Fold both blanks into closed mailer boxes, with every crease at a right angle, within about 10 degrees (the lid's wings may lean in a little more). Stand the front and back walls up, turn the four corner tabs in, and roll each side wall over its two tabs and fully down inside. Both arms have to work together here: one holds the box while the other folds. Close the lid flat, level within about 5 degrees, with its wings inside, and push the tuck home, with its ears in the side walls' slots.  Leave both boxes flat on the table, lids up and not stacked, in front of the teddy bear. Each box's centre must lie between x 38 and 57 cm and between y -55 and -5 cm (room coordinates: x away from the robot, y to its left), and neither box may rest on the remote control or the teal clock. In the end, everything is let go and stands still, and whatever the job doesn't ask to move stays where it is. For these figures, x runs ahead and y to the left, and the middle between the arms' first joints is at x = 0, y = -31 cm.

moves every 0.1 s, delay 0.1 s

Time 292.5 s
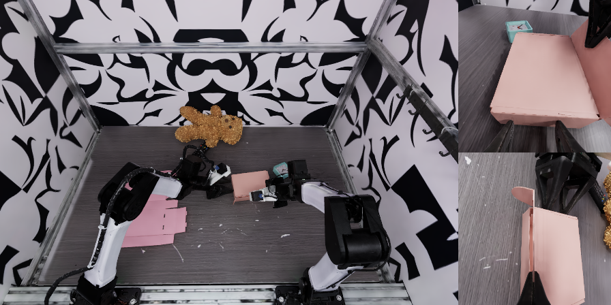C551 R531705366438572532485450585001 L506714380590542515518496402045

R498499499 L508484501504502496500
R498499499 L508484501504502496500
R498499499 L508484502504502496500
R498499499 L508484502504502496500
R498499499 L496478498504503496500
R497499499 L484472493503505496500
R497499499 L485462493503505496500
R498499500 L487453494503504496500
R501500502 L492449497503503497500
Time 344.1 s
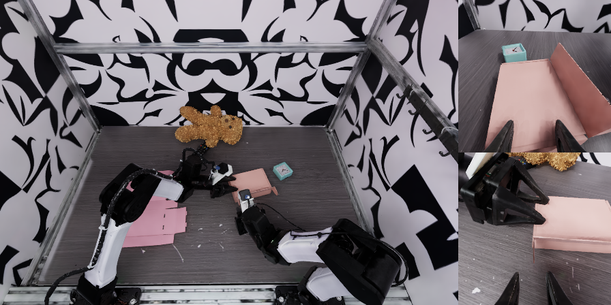C551 R514705352470554579593498536029 L510707378594531514514502401045

R499493504502502502500 L495513498496499503500
R499493504503502502500 L495513498496499503500
R499493504502502502500 L495513497496499503500
R499493504502502502500 L496513497496499503500
R499494504502502502500 L495513498496499503500
R499493504503502502500 L495513498496499503500
R499493504503502501500 L495513498496499503500
R499493504503502502500 L496513497496499503500
R498493504502502502500 L495513497496499503500
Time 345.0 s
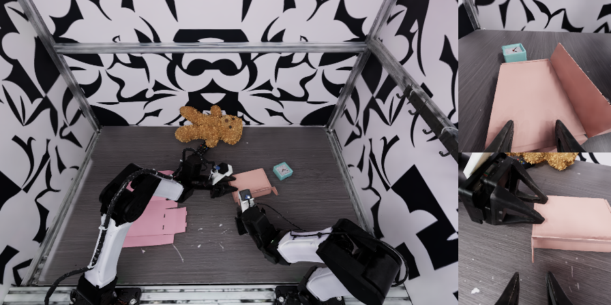C551 R514705353471554579593498535029 L510707378594531514514502401045

R498493504502501502500 L495513498496499503500
R498493504502501502500 L495513498496499503500
R498493504502501502500 L495513498496499503500
R498493504503501502500 L495513497496499503500
R498493504502501502500 L495513498496499503500
R498493504502501502500 L495513497496499503500
R498493504502501502500 L495513497496499503500
R496495508502502502500 L496513497496499503500
R495498512502503502500 L495513498496499503500
R493499516502504503500 L495513498496499503500
R492500519502505503500 L495513498496499503500
R491497520503505504500 L495513497496499503500
R493495519504505505500 L495513498496499503500
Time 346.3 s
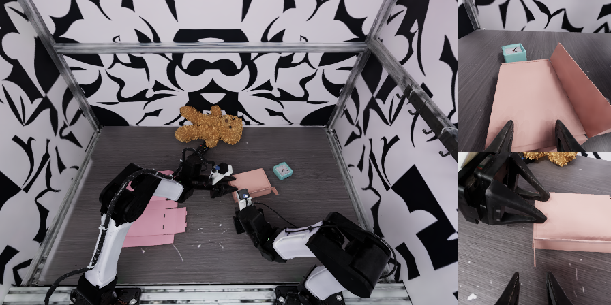C551 R512708355473556578594498534029 L510707378594531514514502401045

R495495518504505504500 L495513498496499503500
R496496517504505504500 L495513497496499503500
R495495518503505504500 L496513497496499503500
R496496518503505504500 L495513497496499503500
R497495516503504504500 L495513498496499503500
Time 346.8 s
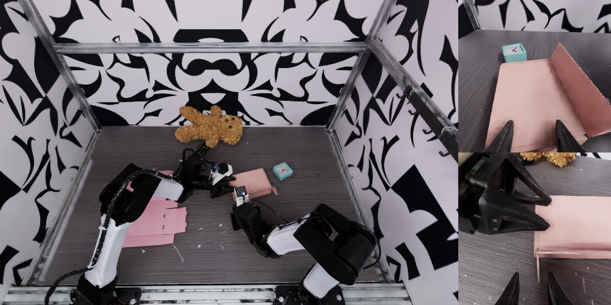C551 R511709358474555579595500531029 L510707378594531514514502401045

R498495512503504503500 L495513498496499503500
R499495510503503502500 L495513498496499503500
R499494509503503502500 L495513497496499503500
R498495509503502502500 L495513497496499503500
R498495508503502502500 L495513497496499503500
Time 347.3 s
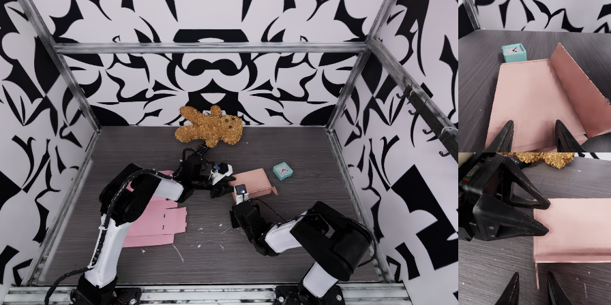C551 R510709359475554580595501530029 L510707378594531514514502401045

R498495508502502502500 L495513497496499503500
R499495508502502502500 L495513498496499503500
R499495508502502502500 L495513497496499503500
R499496507502502502500 L495513498496499503500
R499496508502502502500 L495513497496499503500
R499496508502502502500 L495513497496499503500
R499496508502502502500 L495513497496499503500
R499496507502502502500 L495513498496499503500
R499496507502502502500 L495513498496499503500
R499496507502502501500 L495513497496499503500
R499496506 L496513497496499503500
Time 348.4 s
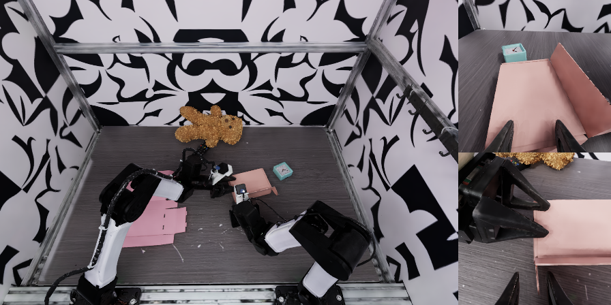C551 R510709360475554580596501529029 L510707378594531514514502401045

R499496506 L495513497496499503500
R500497505 L495513498496499503500
R500498505 L495513498496499503500
R500498505 L495513497496499503500
R500498504 L495513497496499503500
R500498504 L495513498496499503500
R500498505 L495513498496499503500
R500498504 L495513497496499503500
R500498504 L496513497496499503500
R500498504 L496513497496499503500
R500498504 L495513498496499503500
R500498504 L495513498496499503500
R500498504 L495513498496499503500
R500498504 L495513498496499503500
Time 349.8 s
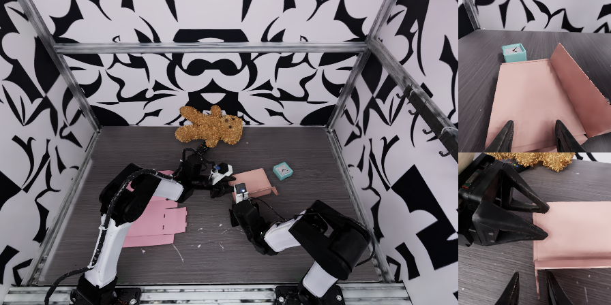C551 R510708361475553581596501528029 L510707378594531514514502401045

R500498503 L495513498496499503500
R500499502 L495513498496499503500
L495513497496499503500
L496513497496499503500
L495513497496499503500
R500499501501500501471 L495513498496499503500
R500499501500500501471 L495513498496499503500
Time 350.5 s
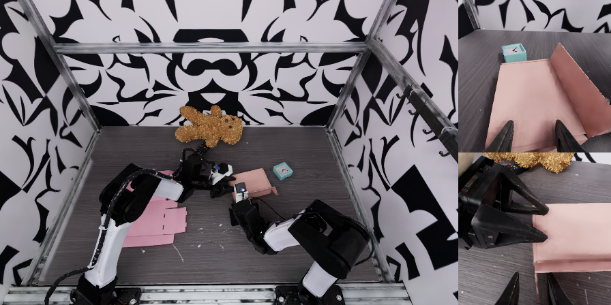C551 R510708361475552582596501528012 L510707378594531514514502401045

R500499501500500501488 L495513497496499503500
L495513498496499503500
L495513498496499503500
L495513498496499503500
L496513497496499503500
L496513497496499503500
L495513497496499503500
L495513498496498503500
L495513498496498503500
L495513498496498503500
L495513498496498503500
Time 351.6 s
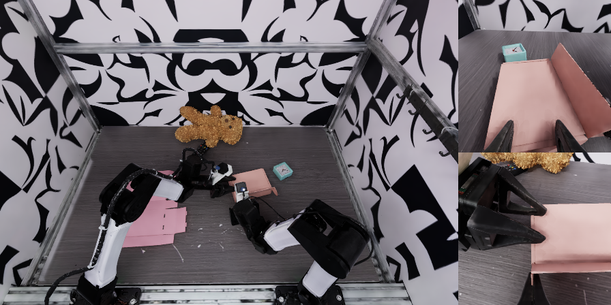C551 R510708362476552582596502528005 L510707378594531514514502401045

L495513498496498503500
L495513498496498503500
L495513498496498503500
L495513498496498503500
L495513498496498503500
R499499500500500500530 L495513498496498503500
R500499500500500500530 L495513498496498503500
R500499500501500500520 L495513498496498503500
L495513498496498503500
R502500500 L495513498496498503500
R503502499 L495513498496498503500
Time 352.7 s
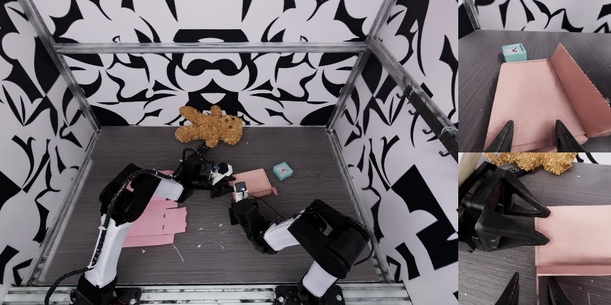C551 R509707362474551582596503529029 L510707378594531514514502401045

R504503499 L495513498496498503500
R504503498 L495513498496499503500
R506498489 L495513498496498503500
R509492480 L495513498496498503500
R512488472499502497500 L495513498496498503500
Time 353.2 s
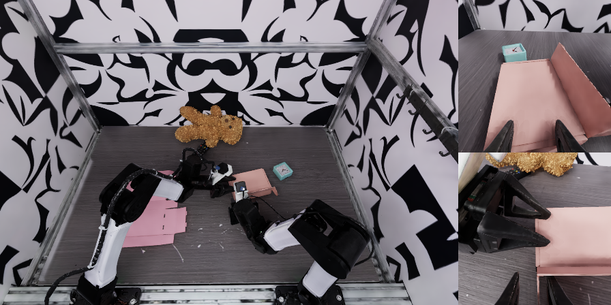C551 R509705361473550582596504529029 L510707378594531514514502401045

R515489467498502496500 L495513498496498503500
R516501475496503494500 L495513498496498503500
R518513483495503492500 L495513498496498503500
R531520494495504492511 L495513498496498503500
R543520499495503492511 L495513498496498503500
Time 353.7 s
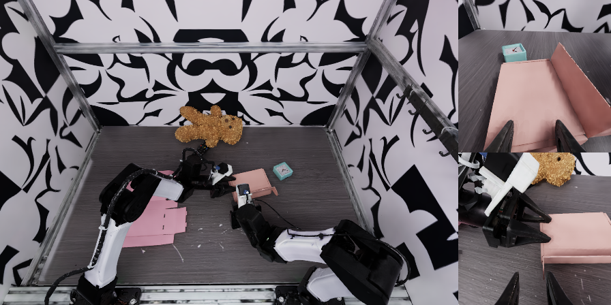C551 R510698354471548583595506530034 L510707378594531514514502401045

R538515499497503494506 L495513498496498503500
R536510502498500495500 L495513498496498503500
R535510502498498495500 L495513498496498503500
R529510500498498495500 L495513498496498503500
R529507501498498496500 L495513498496498503500
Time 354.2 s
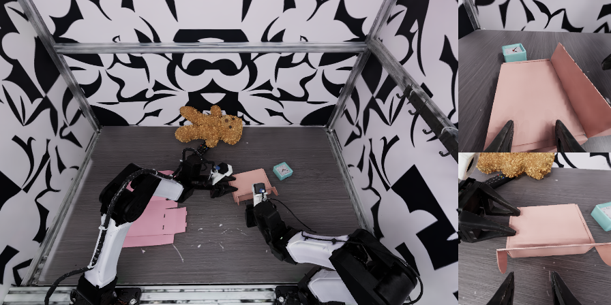C551 R527701358478550583597505523040 L510707378594531514514502401045

R529506502498496497500 L495513498496498503500
R526508500498497497500 L495513498496498503500
R526510499498497497500 L495513498496498503500
R520511497497495497500 L495513498496498503500
R524509499498496497500 L495513498496498503500
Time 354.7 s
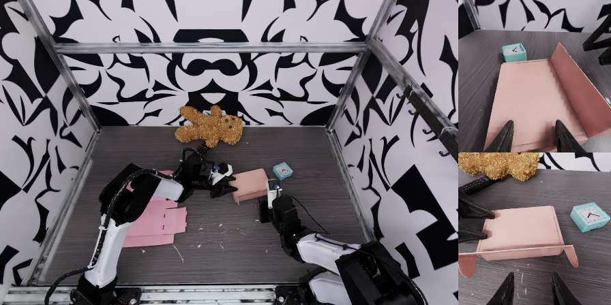C551 R539701362479551584598505521040 L510707378594531514514502401045

R515506498499496497500 L495513498496498503500
R509507496499495498500 L495513498496498503500
R509507496498495498500 L495513498496498503500
R512507497498497498500 L495513498496498503500
R510508496498497498500 L495513498496498503500
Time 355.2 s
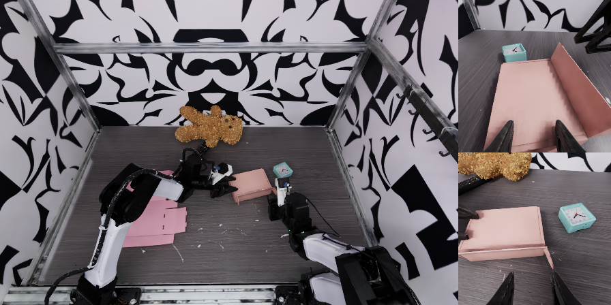C551 R545701363478550584597505522040 L510707378594531514514502401045

R507508495498497498500 L495513498496498503500
R507508496498498498500 L495513498496498503500
R508508496498498498500 L495513498496498503500
R509508496498498498500 L495513498496498503500
R506508496498498498500 L495513498496498503500
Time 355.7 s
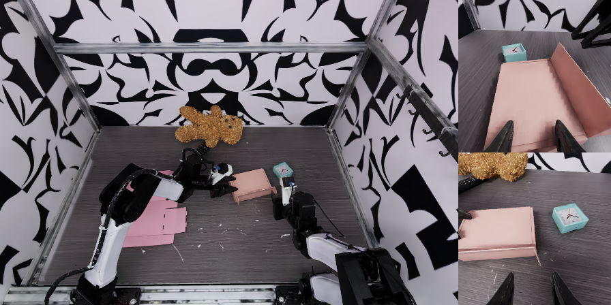C551 R548700364478550584597504523040 L510707378594531514514502401045

R502508495498498498500 L495513498496498503500
R499508495498498498500 L495513498496498503500
R500508495498499498500 L495513498496498503500
R500508495498499498500 L495513498496498503500
R500508495498499498500 L495513498496498503500
R500508495498499498500 L495513498496498503500
R500509495498499498500 L495513498496498503500
R500509495498499499500 L495513498496498503500
R500509495497499499500 L495513498496498503500
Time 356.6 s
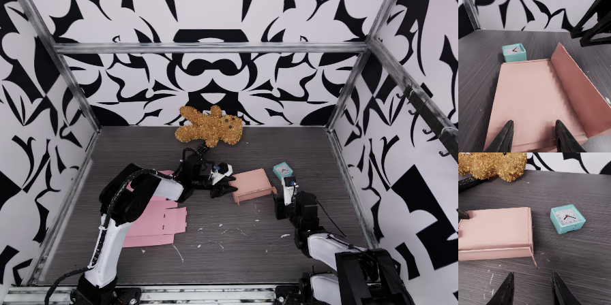C551 R549700364478550584597504524040 L510707378594531514514502401045

R500508495497499499500 L495513498496498503500
R501508495 L495513498496498503500
R501508495 L495513498496498503500
R501508495 L495513498496498503500
R501508495 L495513498496498503500
R501508495 L495513498496498503500
R501508495 L495513498496498503500
R501508495 L495513498496498503500
R501508495 L495513498496498503500
R501508495 L495513498496498503500
R501508495 L495513498496498503500
R501508495 L495513498496498503500
R501507496 L495513498496498503500
R501506497 L495513498496498503500
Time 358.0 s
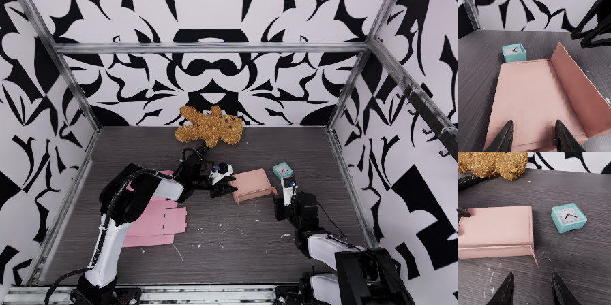C551 R548701363477551583597503525040 L510707378594531514514502401045

R501504498 L495513498496498503500
R501503498 L495513498496498503500
R501503498 L495513498496498503500
R501503498 L495513498496498503500
R501502499 L495513498496498503500
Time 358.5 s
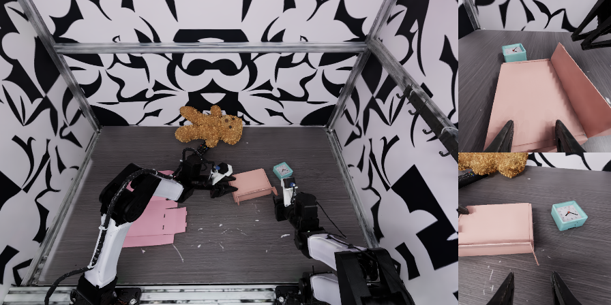C551 R549702363477552583597503525040 L510707378594531514514502401045

R500502499 L495513498496498503500
R500502499 L495513498496498503500
R499504504500500500488 L495513498496498503500
R498507508499500500488 L495513498496498503500
R497507513500500500493 L495513498496498503500
R495501518 L495513498496498503500
R494493522506500500500 L495513498496498503500
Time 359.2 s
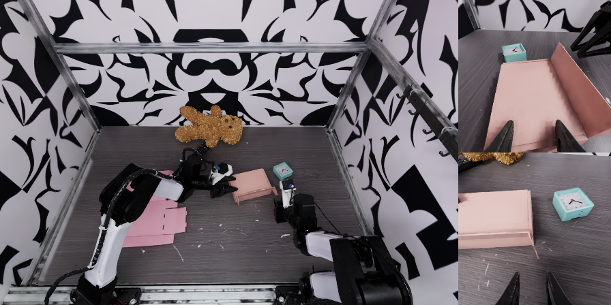C551 R549709363478558578597504524028 L510707378594531514514502401045

R495488524508501501500 L495513498496498503500
R495487523508501500500 L495513498496498503500
R496487519507501500500 L495513498496498503500
R496488518506501501500 L495513498496498503500
R496489518506501501500 L495513498496498503500
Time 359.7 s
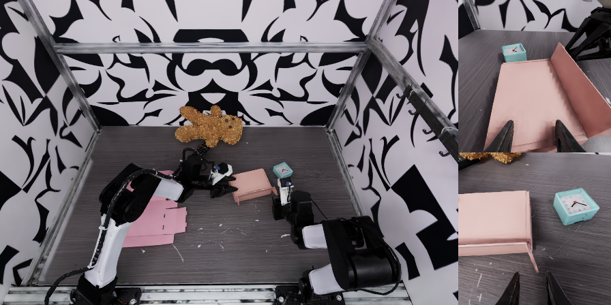C551 R548709367478556580597503524028 L510707378594531514514502401045

R496491518505501501500 L495513498496498503500
R496492517505501501500 L495513498496498503500
R496490515505501501500 L495513498496498503500
R496489512505501501500 L495513498496498503500
R496488511505501501500 L495513498496498503500
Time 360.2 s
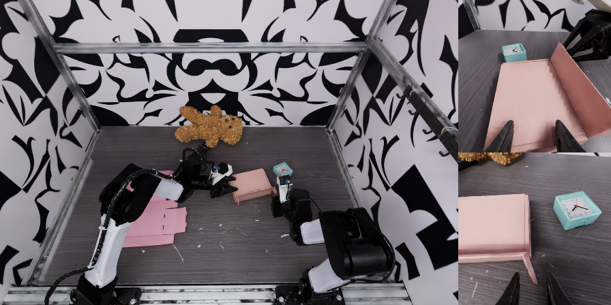C551 R548710369478556580597503524028 L510707378594531514514502401045

R497488510505501501500 L495513498496498503500
R497489510504501501472 L495513498496498503500
R497489510504501501472 L495513498496498503500
R497489509504501501489 L495513498496498503500
R499489510504502501500 L495513498496499503500
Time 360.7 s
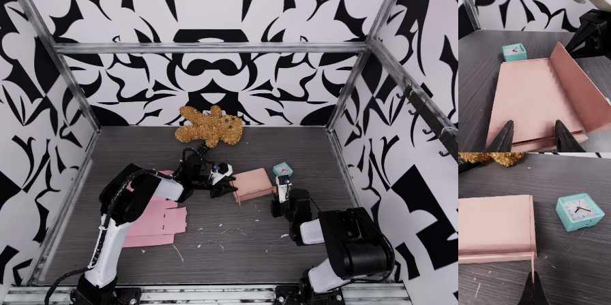C551 R547710369477555580597504526000 L510707378594531514514502401045

R499490510504502501500 L495513498496499503500
R499489510504502501500 L495513498496499503500
R499489510504502501500 L495512497496499503500
R499489510504502501500 L495512497496499503500
R499489510504502501500 L496512497496499503500
R499489510504502501500 L496513497496499503500
R499490510504501501500 L496513497496499503500
R499491508504501501500 L495513497496499503500
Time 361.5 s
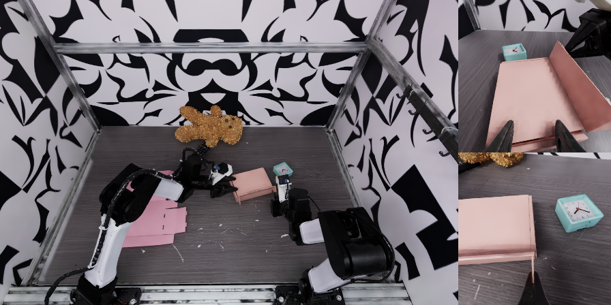C551 R547709370478555581597503525000 L510707378594531514514502401045

R500493506503501501500 L495513498496499503500
R500493505503501501500 L495513497496499503500
R499493505503501501500 L496512497496499503500
R499493505503500502500 L496512497496499503500
R499493504503500502500 L495512497496499503500
R499493504503500501500 L495513497495499503500
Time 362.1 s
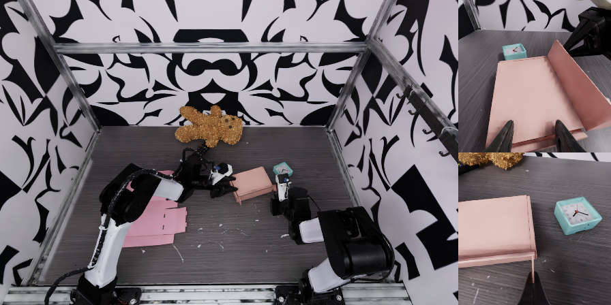C551 R547709371478555581597502525000 L510707378594531514514502401045

R499493504503500501500 L495512497496499503500
R499493504503500501500 L496512497496499503500
R500494504503500501500 L496513497496499503500
R500493505503501501500 L495512497496499503500
R500494504503501501500 L495513497495499503500
R499493504503500501500 L495513497496499503500
R499493504503500502500 L496512497496499503500
R499493504503500502500 L496512497496499503500
R499493504503500501500 L495512497496499503500
R499493504503500501500 L495512497496499503500
R499493504503500501500 L495512497496499503500
R500493504503501501500 L496513497495499503500
R500493505503501501500 L495512497496499503500
R499493504503500501500 L495512497496499503500
R499493504503500502500 L496512497496499503500
R499493504503500502500 L496513497495499503500
R499493504503500501500 L495512497495499503500
R499494504503499501500 L495512497496499503500
R500494504503497500500 L495512497496499503500
R500495504504496499500 L496512497496499503500
R498495504504494499500 L496512497496499503500
R498495504504494499500 L496512497496499503500
R498495504503495500500 L495513497495499503500
R498495503503496500500 L495512497496499503500
R498495503503497500500 L495512497496499503500
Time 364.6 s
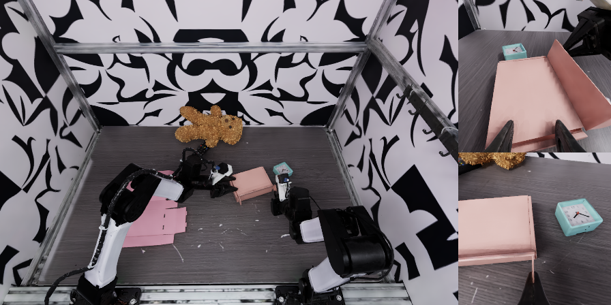C551 R547709371477554581596501527000 L510707379594531514514502401045

R497495503503497500500 L496512497496499503500
R497495503503497500500 L495513497495499503500
R498495503503497500500 L495512497496499503500
R498495503503497500500 L495512497496499503500
R498495503503497500500 L496513497495499503500
R498495503503497500500 L496512497495499503500
R497495503503497500500 L496512497496499503500
R497495503502498501500 L496512497496499503500
R498495503 L495512497495499503500
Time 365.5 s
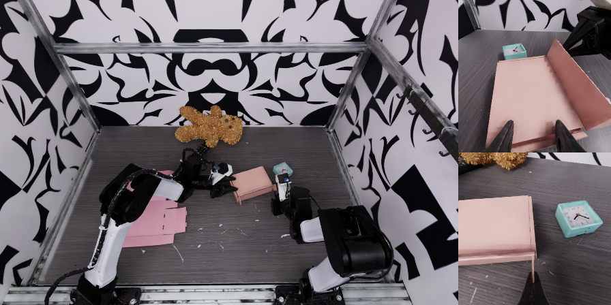C551 R547709371476554581596500528000 L510707379594531514514502401045

R498496502 L495512497495499503500
R497496502 L495513497495499503500
R497496502 L496512497495499503500
R497496502 L496512497495499503500
R498496502 L496512497495499503500
R498497502 L496512497495499503500
R498497502 L496512497495499503500
R497497501 L495512497496499503500
R497496502 L495512497496499503500
R497497501 L495512497495499503500
R498497502 L496512497495499503500
R497496502 L496512497495499503500
R497496501 L496512497495499503500
R497496502 L495513497495499503500
R498497501 L495512497495499503500
R498497501 L496512497495499503500
R498498501501498501500 L496512497495499503500
R498499501502497501500 L496512497495499503500
R498499502502497500500 L495512497495499503500
R497500501502496500500 L495512497495499503500
R497500500501497500500 L496512497495499503500
R497500500 L496512496495499503500
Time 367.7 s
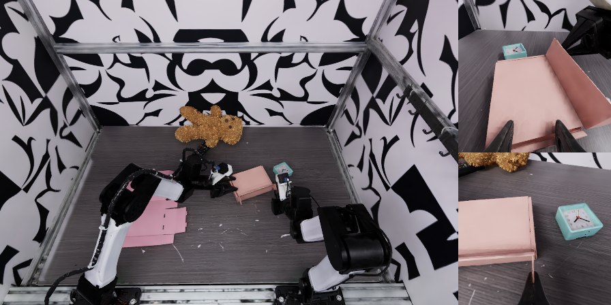C551 R547709372475552581595500530000 L510707379594531514514502401045

R497500499 L496512496495499503500
R497500499 L495512497495499503500
R497500499500498500528 L495512497495499503500
R497500499500498500528 L495512497495499503500
R498501499500498500519 L496512496495499503500
R499503497 L496512497495499503500
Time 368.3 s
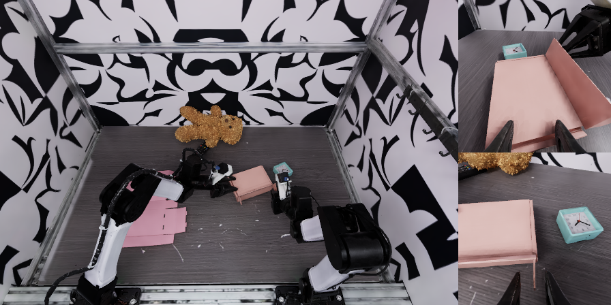C551 R546708373473551582595500531027 L510707379594531514514502401045

R500505497 L496512497495499503500
R500506496 L495512497495499503500
R501506496 L495512497495499503500
R501506496 L495512497495499503500
R503503490 L496512496495499503500
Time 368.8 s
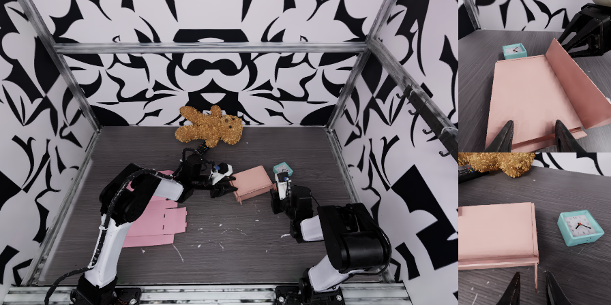C551 R546707373472550582595500532027 L510707379594531514514502401045

R504500485 L496512496495499503500
R506498481497500499500 L496512497495499503500
R506501477495500499500 L495512497495499503500
R505508475493500499500 L495512497495499503500
R503515478492500499500 L496512497495499503500
R503518478491500499500 L496512497495499503500
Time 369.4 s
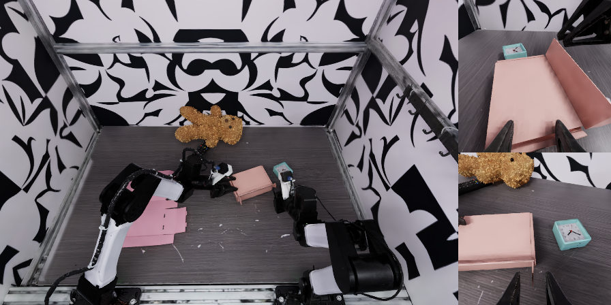C551 R547701370473546585595498532027 L510707379594531514514502401045

R504517479491500499500 L496512497495499503500
R504513479493500499500 L495512497495499503500
R504511479493500499500 L495512497495499503500
R503514480493499499500 L496512497495499503500
R503516482492499499500 L496513496495499503500
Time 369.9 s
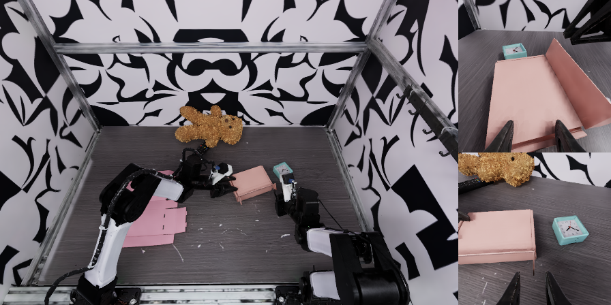C551 R548699368473546585595498531027 L510707379594531514514502401045

R502518484492500499500 L496512497495499503500
R501518485492500499500 L495512497495499503500
R501517486493500499500 L495512497495499503500
R501516487493500500500 L496512497495499503500
R501516487494500500500 L496512497495499503500
